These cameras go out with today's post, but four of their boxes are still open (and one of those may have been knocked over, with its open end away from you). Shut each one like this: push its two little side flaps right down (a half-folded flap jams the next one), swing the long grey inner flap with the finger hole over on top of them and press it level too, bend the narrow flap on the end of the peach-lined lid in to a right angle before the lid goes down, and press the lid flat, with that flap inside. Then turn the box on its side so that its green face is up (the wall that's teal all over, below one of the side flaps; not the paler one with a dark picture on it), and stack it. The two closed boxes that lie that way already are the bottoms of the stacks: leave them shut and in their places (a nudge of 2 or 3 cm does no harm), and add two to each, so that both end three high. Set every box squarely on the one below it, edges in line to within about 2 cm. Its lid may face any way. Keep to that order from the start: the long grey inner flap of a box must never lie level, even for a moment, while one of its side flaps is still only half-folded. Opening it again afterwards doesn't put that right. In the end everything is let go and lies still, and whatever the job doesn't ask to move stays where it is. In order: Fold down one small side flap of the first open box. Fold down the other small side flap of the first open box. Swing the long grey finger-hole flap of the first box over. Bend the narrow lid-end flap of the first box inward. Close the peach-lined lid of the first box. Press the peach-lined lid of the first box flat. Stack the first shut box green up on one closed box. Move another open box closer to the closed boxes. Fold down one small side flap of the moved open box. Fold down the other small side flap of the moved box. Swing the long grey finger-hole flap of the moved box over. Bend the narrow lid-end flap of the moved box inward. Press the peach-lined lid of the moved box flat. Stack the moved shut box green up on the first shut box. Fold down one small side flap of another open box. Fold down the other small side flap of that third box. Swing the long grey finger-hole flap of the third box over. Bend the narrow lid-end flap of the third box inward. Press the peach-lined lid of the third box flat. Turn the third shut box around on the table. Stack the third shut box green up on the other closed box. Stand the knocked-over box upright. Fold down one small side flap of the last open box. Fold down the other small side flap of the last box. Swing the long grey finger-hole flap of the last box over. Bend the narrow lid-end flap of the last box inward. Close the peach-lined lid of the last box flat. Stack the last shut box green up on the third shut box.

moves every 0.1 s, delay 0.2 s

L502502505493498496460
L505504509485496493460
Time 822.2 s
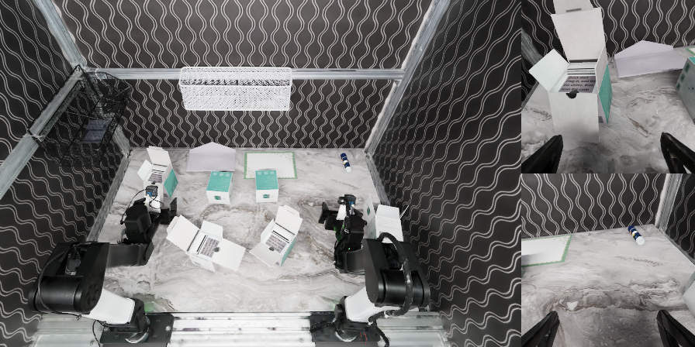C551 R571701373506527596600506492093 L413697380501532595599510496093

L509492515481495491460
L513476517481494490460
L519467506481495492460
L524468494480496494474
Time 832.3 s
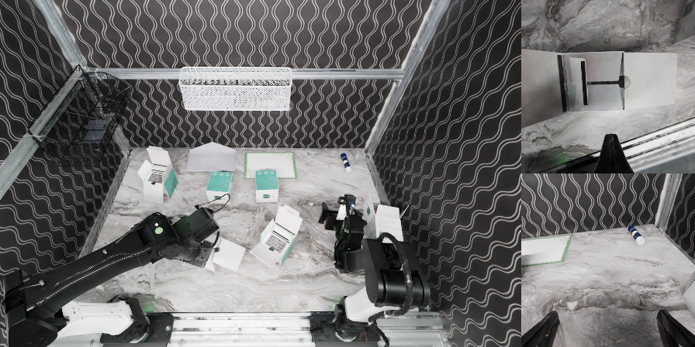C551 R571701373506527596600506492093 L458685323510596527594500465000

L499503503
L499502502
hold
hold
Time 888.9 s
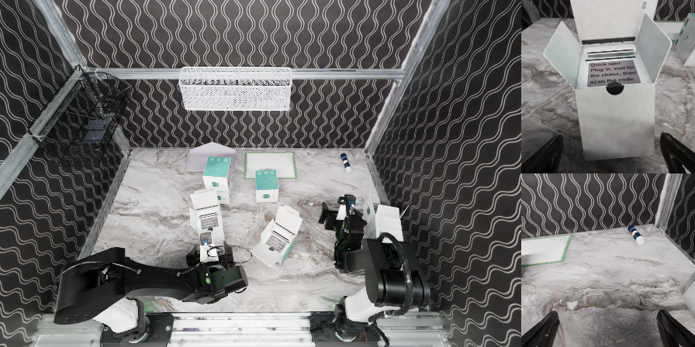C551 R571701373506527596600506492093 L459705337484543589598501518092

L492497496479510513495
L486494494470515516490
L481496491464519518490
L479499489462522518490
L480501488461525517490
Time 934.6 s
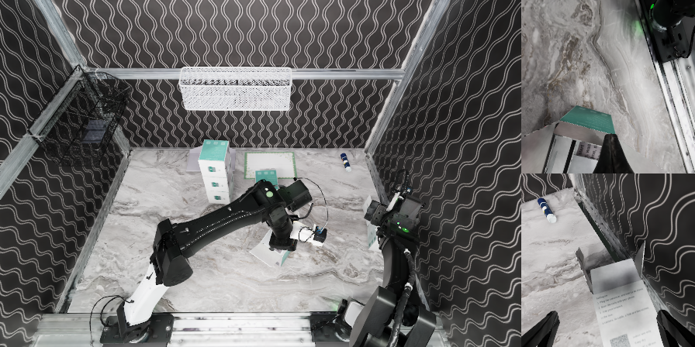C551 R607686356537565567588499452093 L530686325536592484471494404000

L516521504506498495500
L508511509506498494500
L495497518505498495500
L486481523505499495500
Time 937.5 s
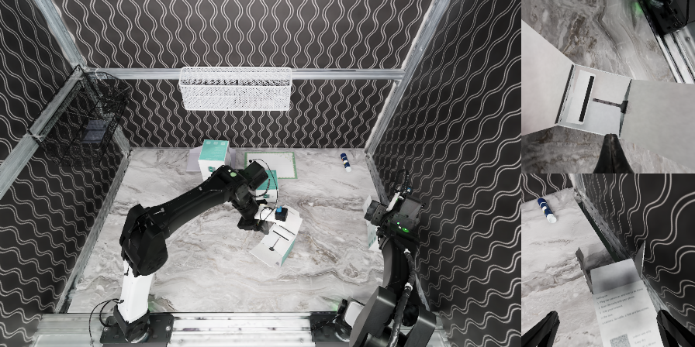C551 R607686356537565567588499452093 L509688339547584474465491407000

L498482504504500494500
L499483504504500494500
L499483504503499495500
L499483504503499495500
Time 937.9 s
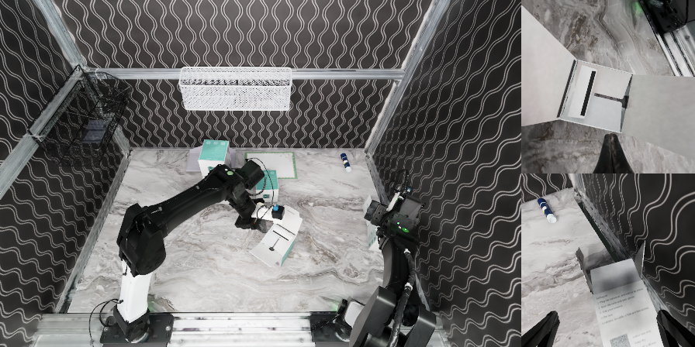C551 R607686356537565567588499452093 L508688340549583474465491407000

L499483504503499495500
L500485504503499496500
L500490502502500497500
L501496501
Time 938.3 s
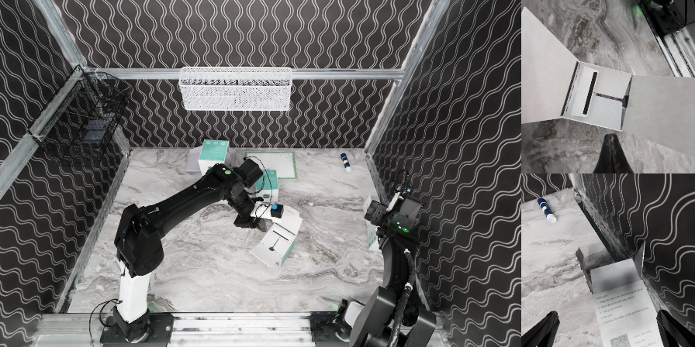C551 R607686356537565567588499452093 L507686341551582475465493407000

hold
hold
hold
hold
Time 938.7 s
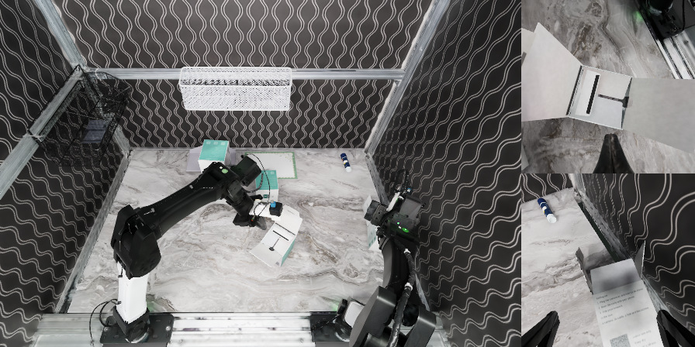C551 R607686356537565567588499452093 L508684341553582476465495407000

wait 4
L500502500
L500503500
L500503500
L488502498498503493500
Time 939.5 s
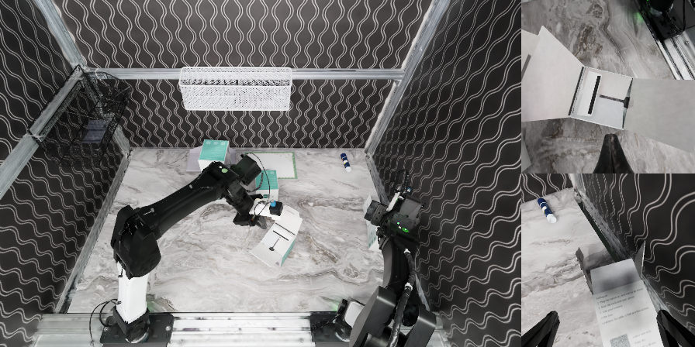C551 R607686356537565567588499452093 L508683341553581476464496407000

L477500497495507486500
L465502489493510480500
L462495481494511475500
L477489479497511478500
L483491473498511477500
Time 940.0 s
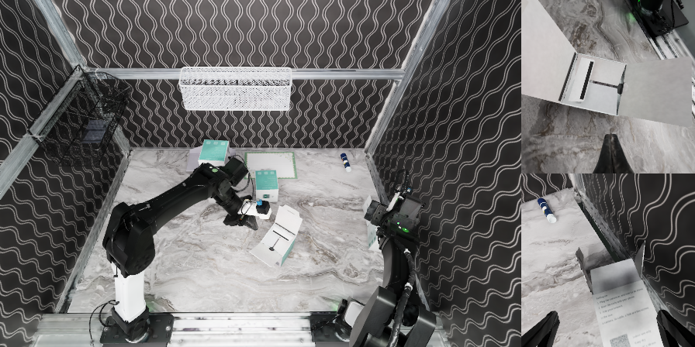C551 R607686356537565567588499452093 L499687341559574469462492408000

L484498470497512476500
L484503471496509482500
L488508476496508482500
L494512476497508481500
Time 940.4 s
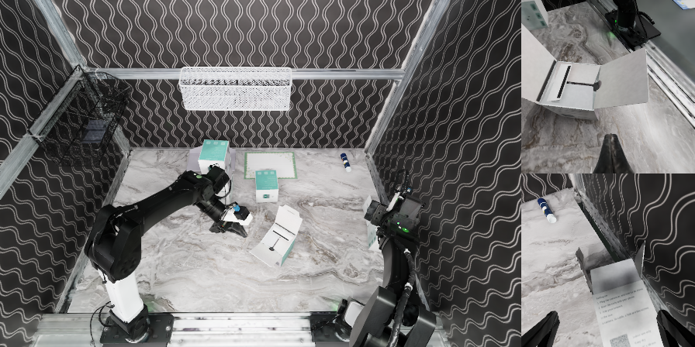C551 R607686356537565567588499452093 L491688335569560460453496412000

L499524476495507482500
L504533480493506485500
L507531487494504489500
L518525485495502496500
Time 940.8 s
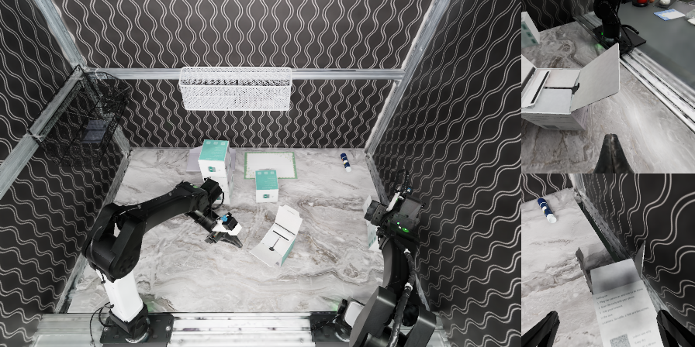C551 R607686356537565567588499452093 L489693329575547453447501416000

L528516480496499501500
L534501473496499502500
L534489470496499502500
L523470488497498502500
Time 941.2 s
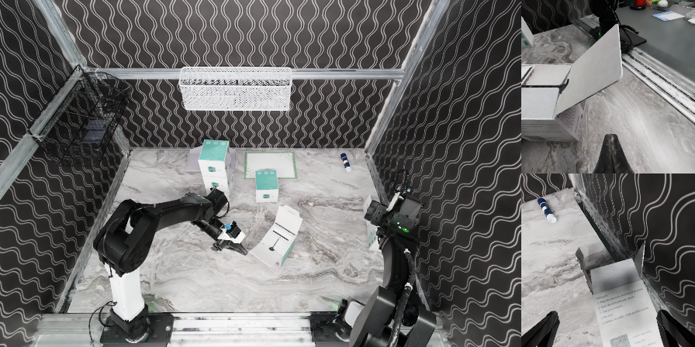C551 R607686356537565567588499452093 L494701326575543450445500417000

L512460505497499503500
L512465521496499504500
L514474528495499505500
L509495519493500507500
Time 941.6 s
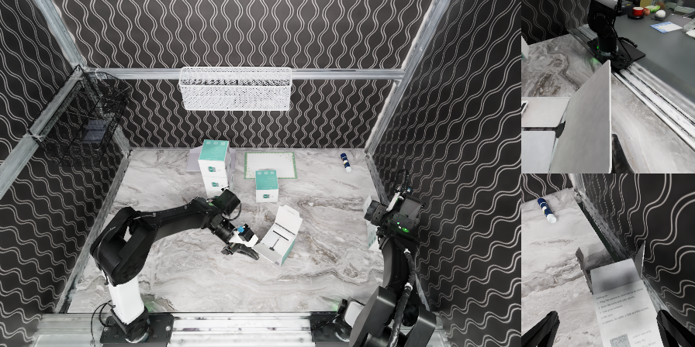C551 R607686356537565567588499452093 L503692323575542449444500417000

L509503516492500507500
L511499517494500506500
L513494519497500503500
L515503522
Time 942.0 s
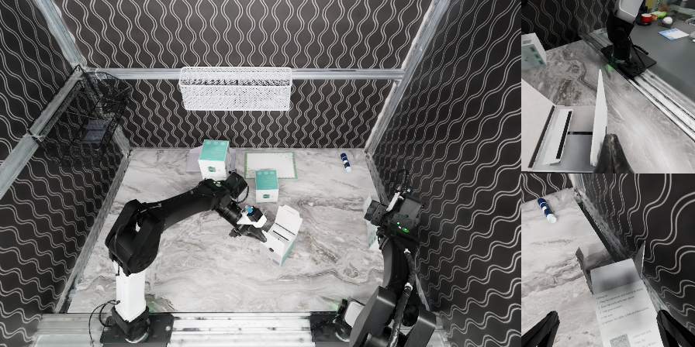C551 R607686356537565567588499452093 L509686333575542449444498417000

L515516523498500502500
L511521518497500502500
L509530515499500501500
L509534513501500500500
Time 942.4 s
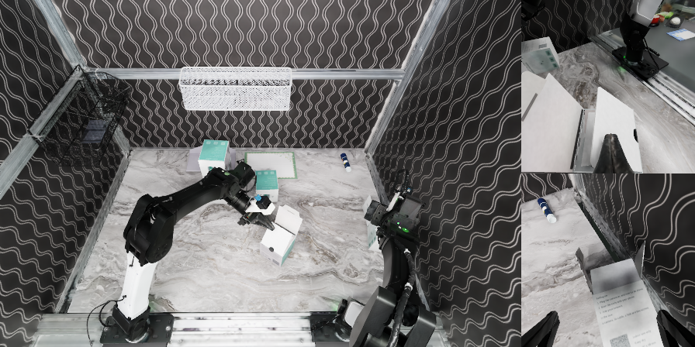C551 R607686356537565567588499452093 L515685341575542450445500417000

L508527510
L504526503
L498523496499500501500
L497521494
